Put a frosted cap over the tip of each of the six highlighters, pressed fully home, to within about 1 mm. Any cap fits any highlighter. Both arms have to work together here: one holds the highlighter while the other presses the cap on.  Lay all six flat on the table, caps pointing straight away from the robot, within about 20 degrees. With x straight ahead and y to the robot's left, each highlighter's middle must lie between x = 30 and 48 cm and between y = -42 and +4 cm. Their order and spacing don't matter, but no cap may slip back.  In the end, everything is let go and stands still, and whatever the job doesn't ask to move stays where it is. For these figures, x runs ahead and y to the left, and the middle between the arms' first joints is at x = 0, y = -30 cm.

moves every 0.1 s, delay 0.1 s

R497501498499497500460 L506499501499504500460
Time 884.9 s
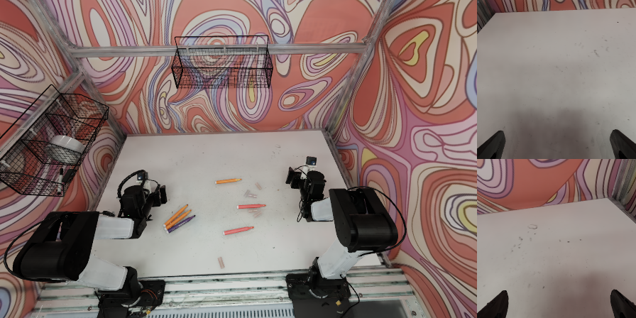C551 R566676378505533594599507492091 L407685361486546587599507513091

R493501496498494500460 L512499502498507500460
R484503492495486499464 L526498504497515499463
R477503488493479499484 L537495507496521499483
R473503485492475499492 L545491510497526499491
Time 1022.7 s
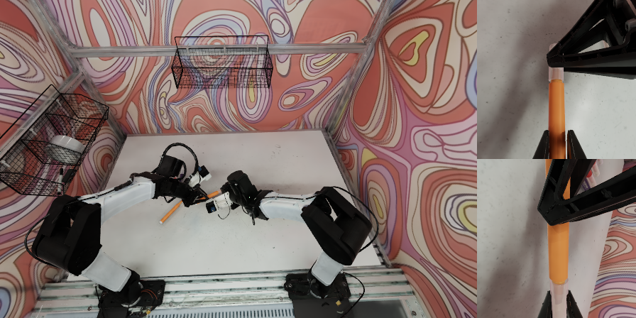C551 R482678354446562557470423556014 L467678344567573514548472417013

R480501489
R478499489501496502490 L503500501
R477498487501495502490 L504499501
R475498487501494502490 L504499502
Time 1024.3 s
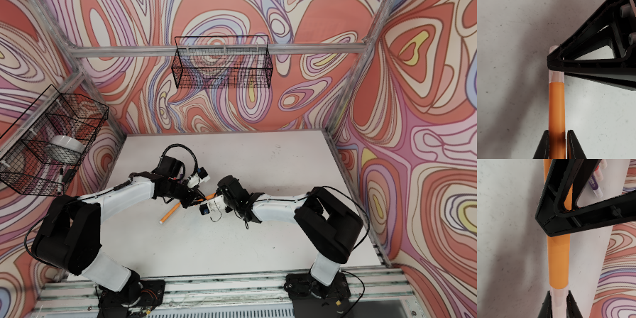C551 R479680352453564561471424558014 L465679343565575513550471418013

R486494492500489505490 L508496504502500496490
R499494499501489505490 L508496504502500496490
R503494501501489506490 L508496504502500496490
R506495501501491505518 L508496504502500496490
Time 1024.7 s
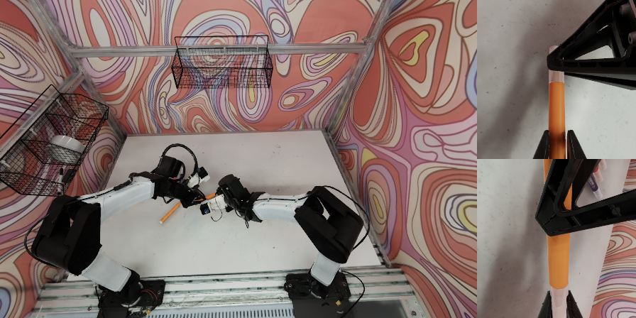C551 R479680353451564560470424557014 L465679344565575513551470419013

R507496499500492504518 L506498501502502497490
R507496495499493503515 L503499500501503498490
R508494493500495502500 L500502496
R512488487500497502500 L497506498498498501490
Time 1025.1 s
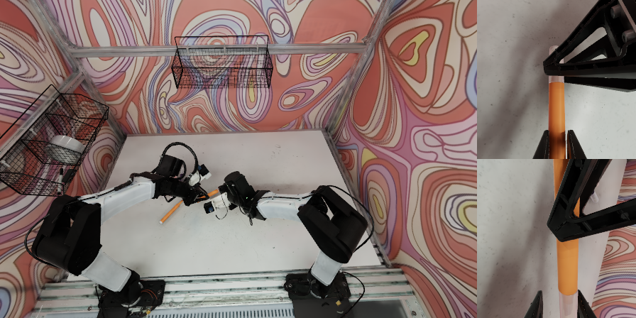C551 R481678353446562556469423556030 L468677345568571516549472417014

R516485483 L494508501499494502490
R520491484496497499506 L489513508500485503490
R521500487492495498506 L484515514502478504490
R528512487484493495500 L481513521504473506490
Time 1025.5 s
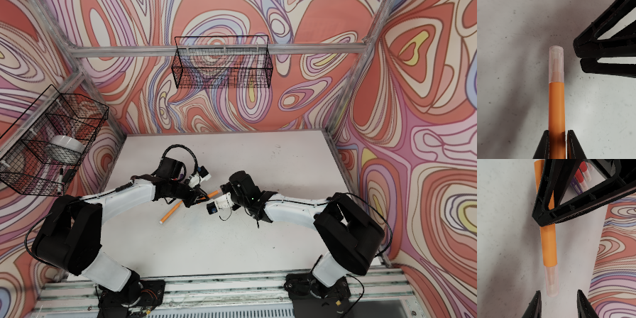C551 R484672350443561555470422555036 L466681345566572520555471421014

R534518484478490494500 L481508527507470506490
R535515481475488495500 L481503531508469506490
R533510479473487496500 L479501532508467506490
R532510475472486497500 L477498533507467507490
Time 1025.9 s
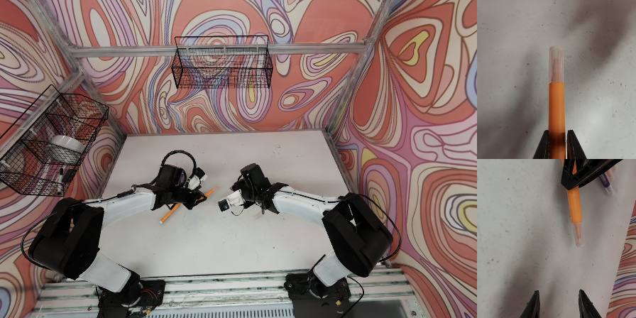C551 R496676350445574539463437569036 L462685350555575537574478436014

R532512471470486497500 L476495532507466507490
R534518468468486497500 L475494530506466507490
R534522466466487497500 L474495529506466507490
R535520464465488497500 L472495529505465508490
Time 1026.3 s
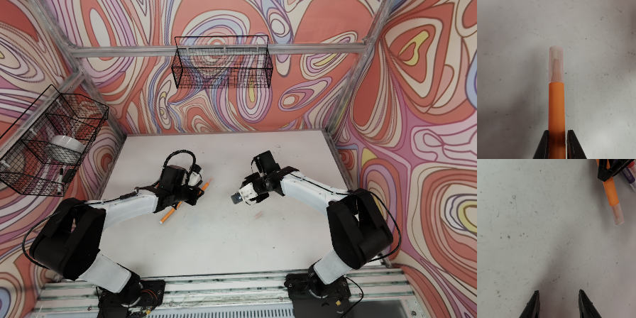C551 R504677349446582519457453577036 L459685356540576551587485454014

R534515463465489498500 L472495530505465508490
R534509463465490499500 L472500531505465509490
R533505463466491500500 L472505529504466509490
R524503465473493500500 L475506521503473508490
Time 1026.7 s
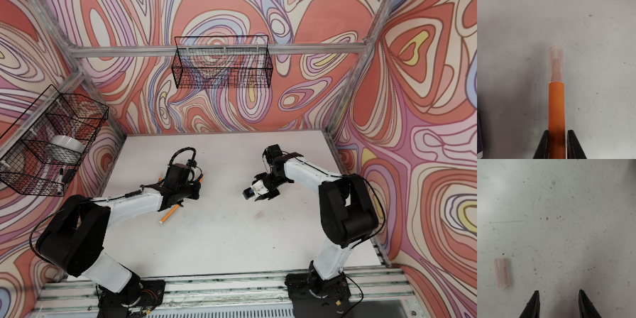C551 R516681346450586490450480584036 L454686364517576563598493481014

R517504467477494501500 L478509516503478506490
R511506470481495502500 L481509513503482505490
R510507476483497502500 L485511512503485505490
R509507480485498502500 L488508511503488504490
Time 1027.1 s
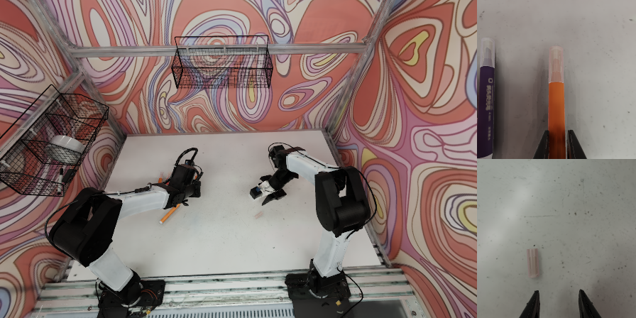C551 R521683342452585476446493584036 L450691366505577564600497495014

R506503483488499502500 L490505510503490503490
R503500485491499503500 L491502510504492502490
R502499485492500503500 L492504509504493502490
R501499485492500503500 L492505507503494503490
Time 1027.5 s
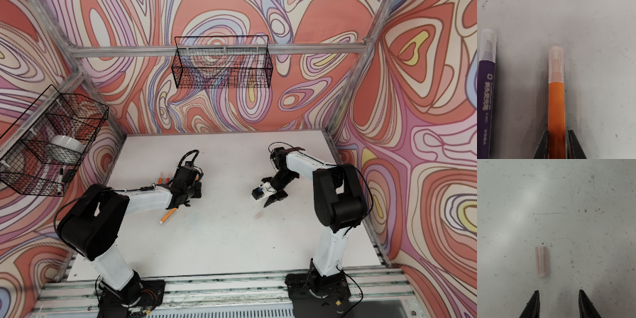C551 R522684341453584473445496583036 L450693367503576565600497498014

R501499486492500503500 L491507505502494503490
R502499486492500503500 L490509504502494503490
R502499487492500502500 L490507503501494504490
R501501489494500501500 L489506501501494504490
